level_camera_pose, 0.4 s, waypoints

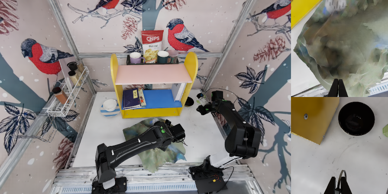R 412 736 538, -24 84 49, 90 0 44, 6. L 65 664 270, -6 92 38, 86 25 -45, 0. Camera 890, 0 74 67, 100 0 0
R603684384476584549590500544006 L516666317494592538586525455000

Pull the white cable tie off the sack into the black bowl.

R602688401485583554597501525000 L515664320500594533593512466000
